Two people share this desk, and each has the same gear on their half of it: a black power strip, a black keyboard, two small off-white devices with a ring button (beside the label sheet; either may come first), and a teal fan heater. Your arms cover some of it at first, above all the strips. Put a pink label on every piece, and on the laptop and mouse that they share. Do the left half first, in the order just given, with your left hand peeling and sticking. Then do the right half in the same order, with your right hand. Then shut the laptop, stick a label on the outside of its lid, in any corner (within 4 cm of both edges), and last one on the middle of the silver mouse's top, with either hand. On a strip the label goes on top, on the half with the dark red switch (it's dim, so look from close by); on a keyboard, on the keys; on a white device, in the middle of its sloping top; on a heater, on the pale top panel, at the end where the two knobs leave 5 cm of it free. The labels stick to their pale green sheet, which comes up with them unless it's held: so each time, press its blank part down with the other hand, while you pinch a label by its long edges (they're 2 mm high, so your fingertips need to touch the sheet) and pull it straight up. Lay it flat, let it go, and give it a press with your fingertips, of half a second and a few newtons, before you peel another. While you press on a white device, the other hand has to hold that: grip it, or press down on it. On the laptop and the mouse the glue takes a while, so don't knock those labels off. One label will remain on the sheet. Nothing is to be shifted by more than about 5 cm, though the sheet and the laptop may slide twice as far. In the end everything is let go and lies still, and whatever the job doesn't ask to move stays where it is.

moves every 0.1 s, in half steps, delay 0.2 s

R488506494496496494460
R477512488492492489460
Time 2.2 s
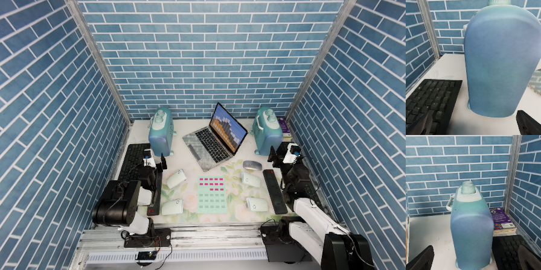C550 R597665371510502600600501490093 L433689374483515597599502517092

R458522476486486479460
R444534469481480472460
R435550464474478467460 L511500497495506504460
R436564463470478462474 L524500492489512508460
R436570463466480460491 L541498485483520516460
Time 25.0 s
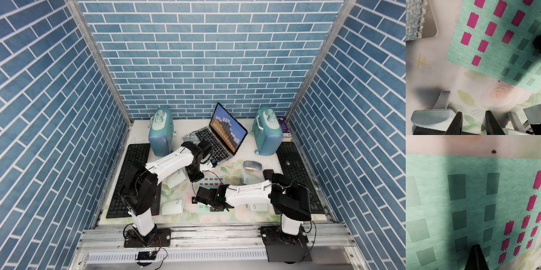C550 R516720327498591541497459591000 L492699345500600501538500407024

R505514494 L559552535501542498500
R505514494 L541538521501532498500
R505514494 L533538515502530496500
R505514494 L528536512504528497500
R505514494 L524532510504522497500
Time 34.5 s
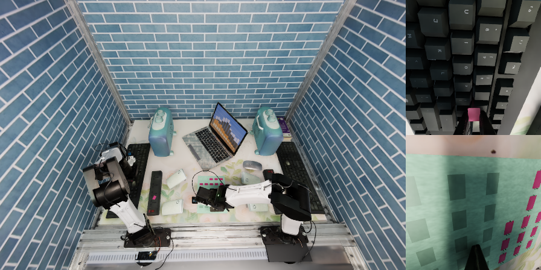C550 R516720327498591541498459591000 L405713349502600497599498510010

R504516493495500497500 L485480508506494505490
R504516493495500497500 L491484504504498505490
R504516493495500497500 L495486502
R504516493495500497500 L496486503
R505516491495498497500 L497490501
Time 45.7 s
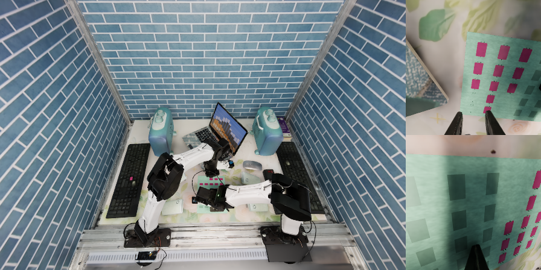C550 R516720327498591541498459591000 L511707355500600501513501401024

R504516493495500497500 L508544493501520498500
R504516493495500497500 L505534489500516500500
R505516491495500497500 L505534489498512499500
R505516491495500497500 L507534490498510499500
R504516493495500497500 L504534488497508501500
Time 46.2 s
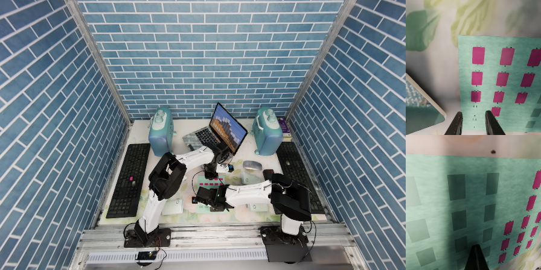C550 R516720327498591541498459591000 L512713355501600502504502400024

R504516493495500497500 L502534487497506501500
R504516493495500497500 L502534487497506501500
R504516493495500497500 L503534486497506501500
R504516493495500497500 L502532487497506501500
R504516493495500497500 L502528487497506501500
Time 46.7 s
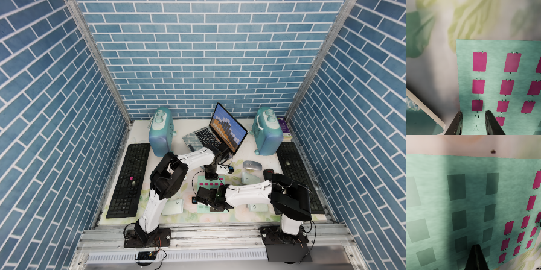C550 R516720327498591541498459591000 L512716355501600502503502400024

R504516493495500497500 L501522485497506501500
R504516493495500497500 L501516485497506501500
R504516493495500497500 L501516485497506501500
R504516493495500497500 L501514485497506501500
R504516493495500497500 L501514485497506501500
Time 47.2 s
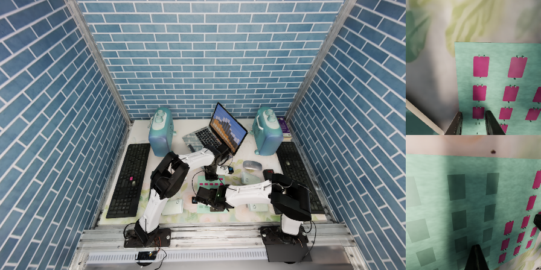C550 R516720327498591541498459591000 L512718355501600502503502400024

R504516493495500497500 L500512487
R504516493495500497500 L501510489
R504516493495500497500 L499508488
R504516493495500497500 L499508488
R504516493495500497500 L499508488
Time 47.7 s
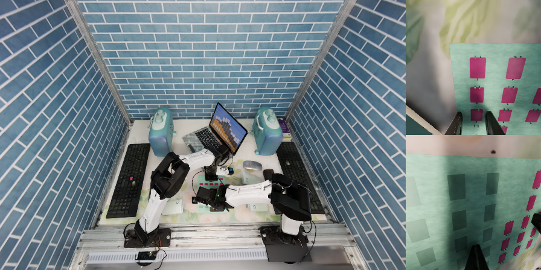C550 R516720327498591541498459591000 L512719355501600503502503400024

R504516493495500497500 L499508488
R505516491495500497500 L499508488
R504514493495500497500 L499508488
R504516493495500497500 L499508488
R504516493495500497500 L499508488
R505516491495500497500 L497508487
R505522487490498497500 L499508488496500500495
R506528483488498496500 L499510488496500500495
R508534480487498495500 L499510488496500500490
R510538476485498494500 L497510492497500501493
R511542474483498494500 L498510495497500501483
R513546471480498494500 L499510497498500499485
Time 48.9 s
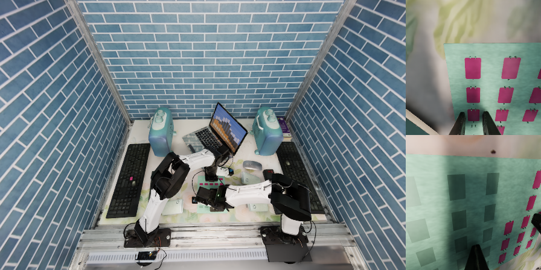C550 R516720327498591541498459591000 L512719354501600502501502400016

R514550469479498494500 L502502505498498499490
R513554466479498494500 L504492513498498499490
R514554464479496494500 L506484514498498499490
R513554466479496494500 L510476516
R515554467479498494500 L509460514
R515554467479498494500 L509444514
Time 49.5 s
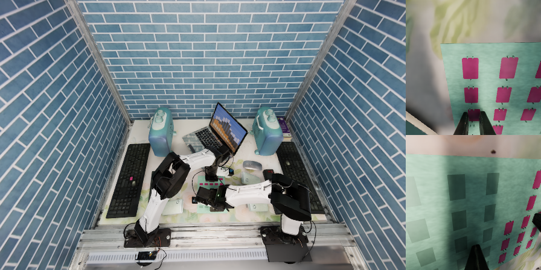C550 R516720327498591541498459591000 L512719354499600500500500400010

R515554467479498494500 L508428511
R515554467479498494500 L504420506
R515554467479498494500 L488414496499492493490
R515554467479498494500 L478404491499484488490
R512544472483498494500 L458402481498474483490
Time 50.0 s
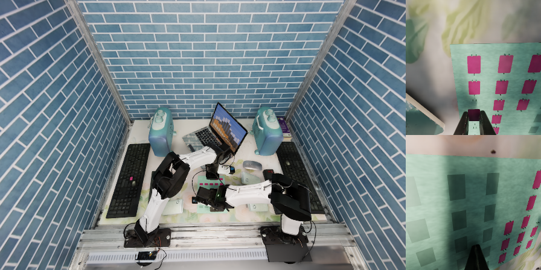C550 R516720327498591541498459591000 L513714354498600499500499400010

R508534480487498495500 L439408473498466481490
R506524485490498497500 L425426466494462481490
R504514493495500497500 L429438463494462481490
R502500496498500499500 L433446463495462479490
R499484502500500500500 L438450464496462478490
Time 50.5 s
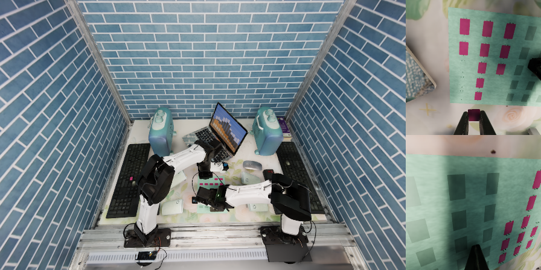C550 R516720327498591541498459591000 L501703348506600496515495401010

R501466503 L441452465498462477490
R501450503 L443454466499462475490
R490438497495498513500 L445460463498462477490
R478428495494494529500 L446464461498462477490
R456426493491492545500 L448468457498462477490
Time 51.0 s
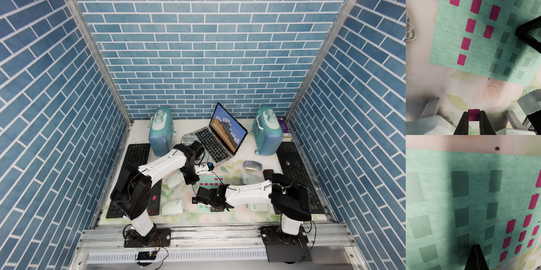C550 R517719326500592539497461592000 L487699339514599493532489406010

R446436490489490553500 L447472455498462477490
R438450486488490554500 L448476453498464477490
R430458482487488556500 L448478453498464479490
R423456483488488559540 L450482452496464478490
R418450485489488564540 L450484448495466479490
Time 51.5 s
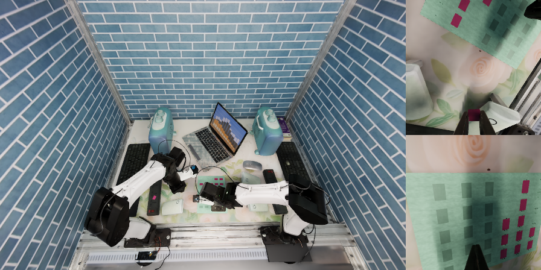C550 R513713323480593530501469595000 L474698329526597495551482416010

R412446487490488567540 L451492443493466478490
R411444486489488569540 L452496440492468480490
R407440488489490571540 L467508445494474481490
R406438490489492571528 L480516451496478482490
R406436490488492572511 L499518468498484483490
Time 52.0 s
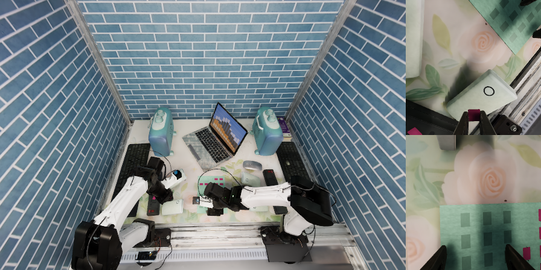C550 R505714317454587518501481598073 L462699319536593499567473431010

R403438491488490572500 L510516485500486487490
R408444491487490570500 L513502500504492488490
R410444492488490568500 L512494511506494492490
R414438496490492567500 L508486515508494493490
R417432500491494565500 L508486511505494494490
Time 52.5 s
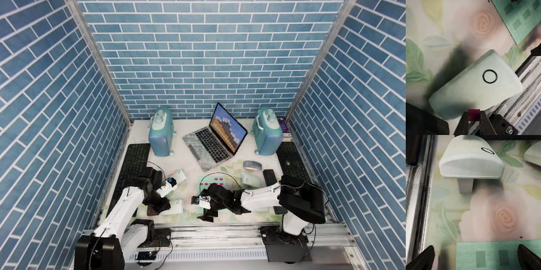C550 R493715313427568505501494600092 L460705312541591498571467438010

R427432505495494558500 L507486508505494494490
R437430508498496553500 L505486507505494494490
R438434511501498541500 L505486507505496496490
R439440509503498533500 L504490505
R441444510503500524500 L503494504
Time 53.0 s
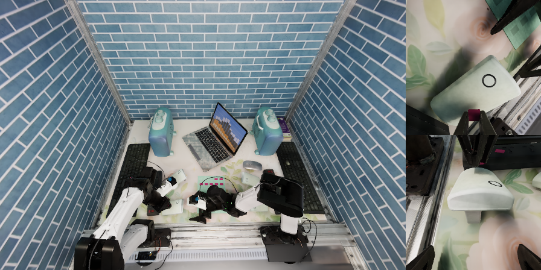C550 R485714312415552498499501600092 L461705313543590500571467438010

R442442513504500522500 L500494504
R447444511505500521500 L500494504
R452452507506500519500 L500494504
R455456504505500516500 L499496502
R455456504505500516500
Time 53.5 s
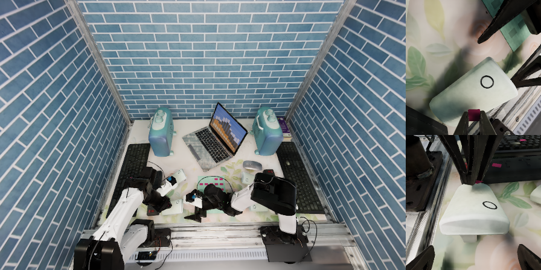C550 R479713313412547498499502600092 L461704313544590501571466439010

R453454508505502516500
R457456509505502516500
R466458509506502514500
R472460510506502514500
R473458509506504514500
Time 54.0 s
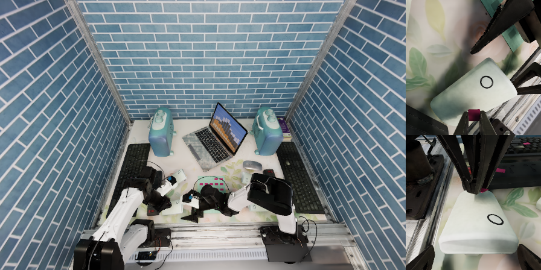C550 R475713312411546497498502600092 L461704313544590501571466439010

R473458509506504514500
R472456510506504514500
R477460510505502512500
R484468510503502511500
R493480505504502506500
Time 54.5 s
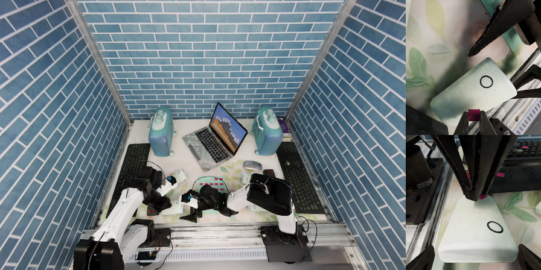C550 R473710313410544498498501600092 L461704313544590501571466439010

R496486503
R499490502
R501492498
R501492498
R499492497
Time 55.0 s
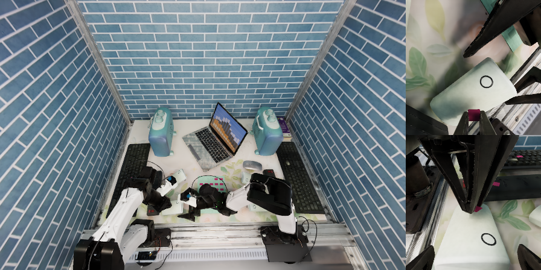C550 R472709314409542500499499600092 L461704313544590501571466439010

R501492498
R501496498
hold
hold
R503504499
R503504499
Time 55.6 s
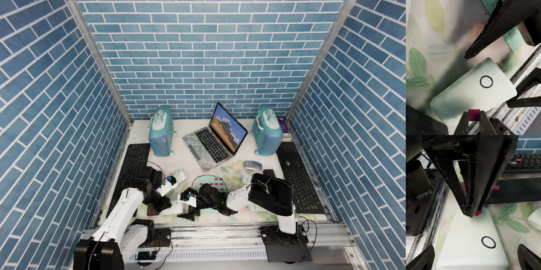C550 R472707314409541500499499600092 L461704313544590501571466439010

R503504499
R503504499
R503504499
R503504499
R503504499
R501504498498496499500 L502508496500496500490
R501504498498492499500 L502516492500492500490
R501504498498492499491 L505524491500492500490
R501504498498494499491 L508532488496494500490
R500504500501496498483 L508532493495496502490
R499504502501498498488 L509528496
R499504502499498497478 L505522498
R499502502498498499484 L502518496
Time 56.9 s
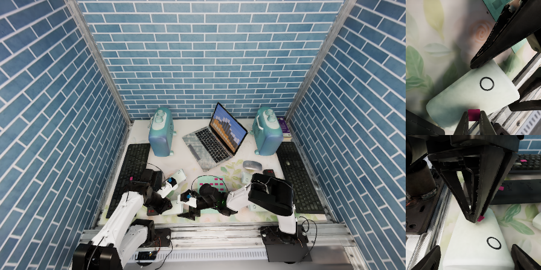C550 R472707312409541497496499600072 L462706313544590503573467440010

R498502504500500500491 L500516496
R497502501500500500492 L499516493
R497502501500500500492 L500516491495498502490
L500514491495498502490
L499510493
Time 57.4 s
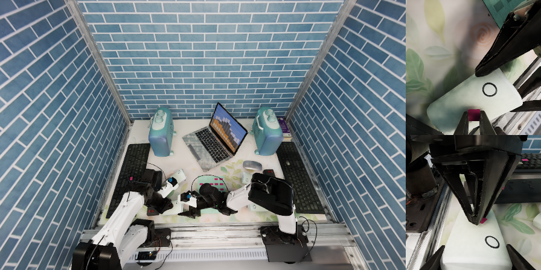C550 R472708312409541496495500600066 L463707313544590504573467440010

L497508492
L496506494
L496504494497500501514
L496506494497500501510
L496504494497500501508
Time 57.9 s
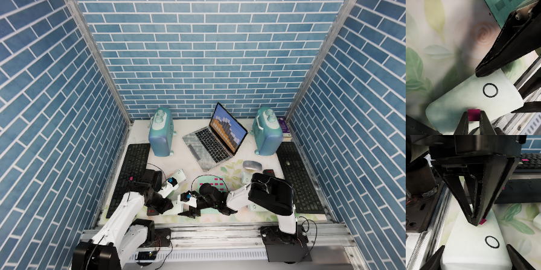C550 R472708312409541496495499600066 L463707313544590504574467441011

L497502496
L498502495
L498502495
L497496496
L496490498
L495484502
L494480504
L495480504
L498478508
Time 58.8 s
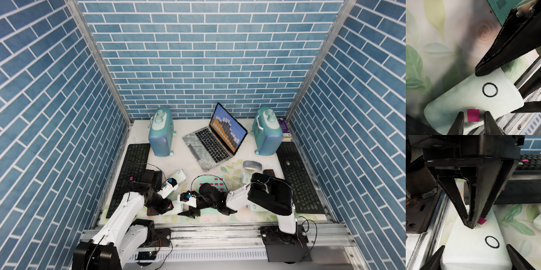C550 R471708313409540495495499600066 L462707312543590503574466442020

L500480513505502498500
L501480516507502499500
L501480516507502499500
L501480516508502497500
L502484514507502499500
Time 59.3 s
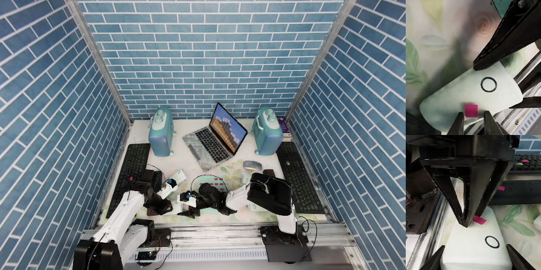C550 R471708313409540495495499600066 L462707311543590500574465443020

L501490507
L502496501
L502498501
hold
hold
